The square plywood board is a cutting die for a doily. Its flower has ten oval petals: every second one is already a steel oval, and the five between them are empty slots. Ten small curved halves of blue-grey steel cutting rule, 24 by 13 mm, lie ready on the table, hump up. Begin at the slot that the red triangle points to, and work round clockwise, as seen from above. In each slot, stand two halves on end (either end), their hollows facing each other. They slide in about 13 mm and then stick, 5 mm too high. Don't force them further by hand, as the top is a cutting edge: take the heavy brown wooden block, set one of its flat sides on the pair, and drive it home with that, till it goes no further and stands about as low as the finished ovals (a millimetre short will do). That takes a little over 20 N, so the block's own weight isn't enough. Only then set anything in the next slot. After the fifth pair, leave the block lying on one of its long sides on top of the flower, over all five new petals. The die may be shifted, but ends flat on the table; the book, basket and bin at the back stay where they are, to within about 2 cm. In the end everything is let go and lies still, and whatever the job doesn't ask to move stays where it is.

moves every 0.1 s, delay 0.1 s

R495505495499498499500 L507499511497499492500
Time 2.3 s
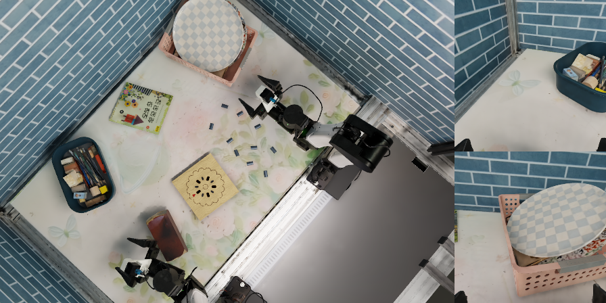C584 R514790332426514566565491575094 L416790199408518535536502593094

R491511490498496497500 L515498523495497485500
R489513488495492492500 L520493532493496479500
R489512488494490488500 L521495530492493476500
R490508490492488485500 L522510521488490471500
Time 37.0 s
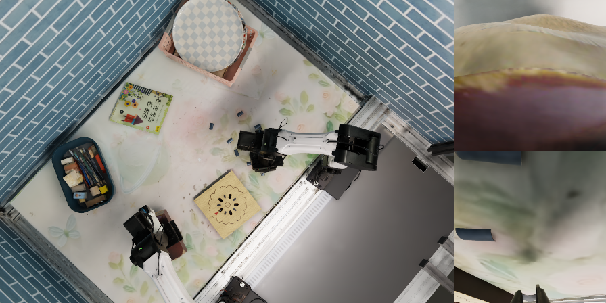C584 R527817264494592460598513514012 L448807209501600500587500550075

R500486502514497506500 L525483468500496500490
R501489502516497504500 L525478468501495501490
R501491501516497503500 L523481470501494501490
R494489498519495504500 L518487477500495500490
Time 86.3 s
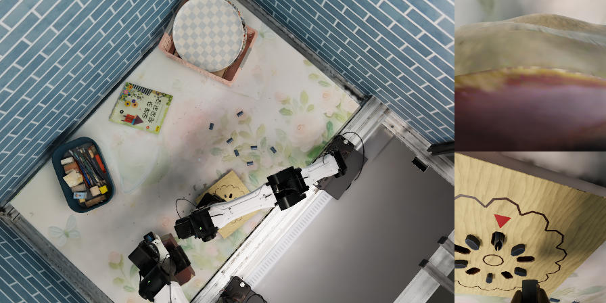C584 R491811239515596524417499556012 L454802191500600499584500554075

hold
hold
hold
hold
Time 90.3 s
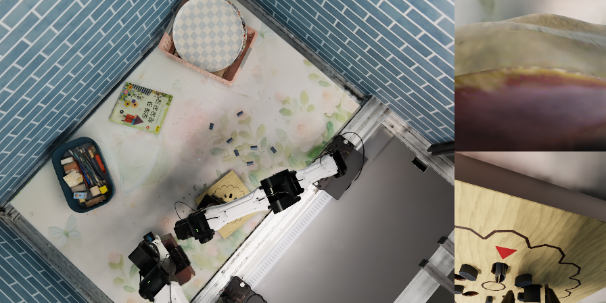C584 R492817238519595526416502554024 L454802191500600499584500555075

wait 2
R500497501
R500493501500500501500
R500488501499500502500
R500482500498500504500
R500476500498500505500
R500469500497500507500
R503471510498505506500
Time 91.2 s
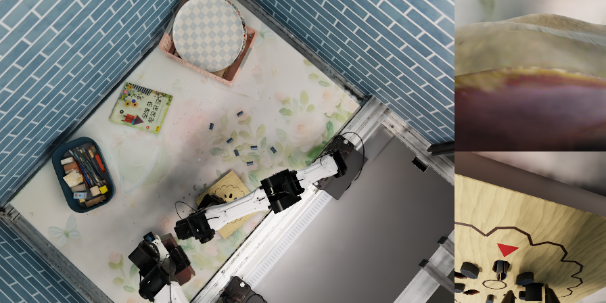C584 R492816238519595526416502554024 L454802191500600499584500555075

R509476520498510505500
R514484532499516503500
R515489539500520503500
R510490531499518504500
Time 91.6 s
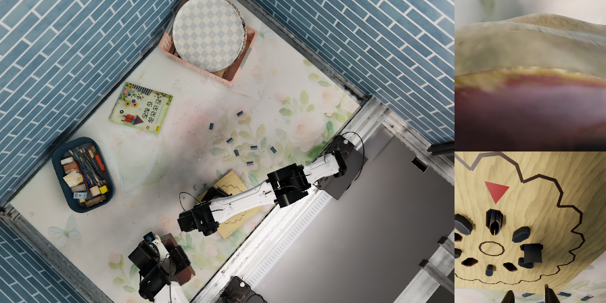C584 R497813246522594525422502562024 L454802191500600499584500555075

R510489529499519506500
R511490528498520506500
R509490523498517506500
R509490527499519507500
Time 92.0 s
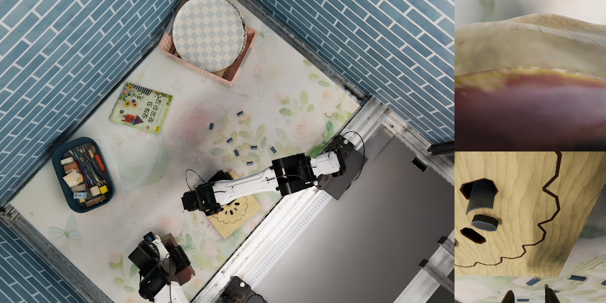C584 R502813257528593522435501576024 L454802191500600499584500555075

R510491529499521507500
R509491522499516506500
R508491525499519507500
R509492528499520508500
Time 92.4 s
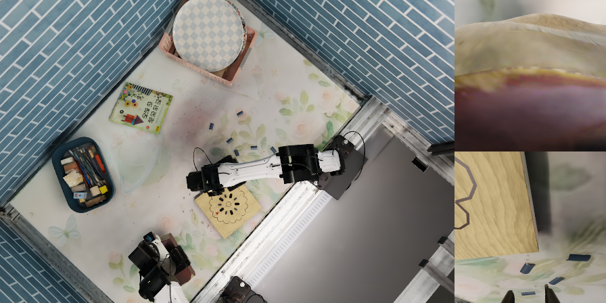C584 R507813267530594517451500587024 L454802191500600499584500555075

R513493531500523507500
R511493531500523508500
R506493524500519508500
R505495517500514507500
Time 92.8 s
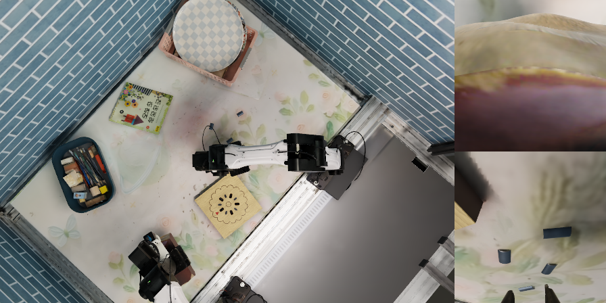C584 R512813277532594511472498596024 L454802191500600499584500555075

R503495513500511505500
R502496511500509504500
R502495510500508504500
R502495509500506504500
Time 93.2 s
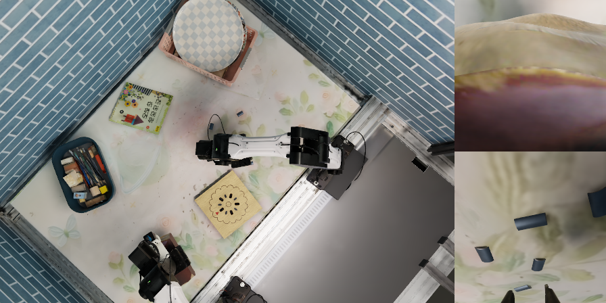C584 R514814282532594508483497599024 L454802191500600499584500555075

R502495508500505504500
R501494508500505504500
R501494508500505504500
R501494507500505504500
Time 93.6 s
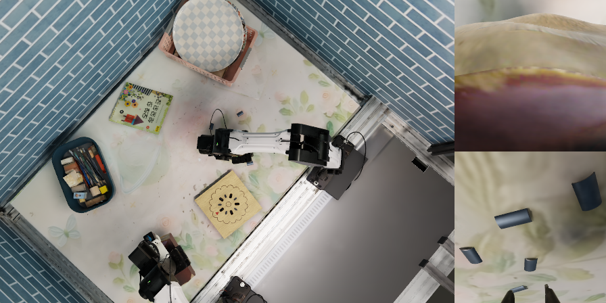C584 R515815285533594507488497599024 L454802191500600499584500555075

R500493504500504504500
R499493501500502504500
R498492500500501505500
R498492500500501505500
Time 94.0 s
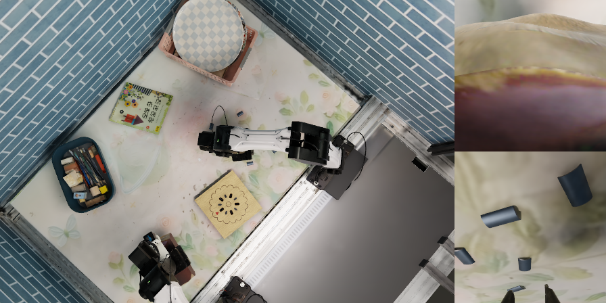C584 R516815286533594506491497600024 L454802191500600499584500555075

R498492500500501504500
R498493500500501504500
R498496500
hold
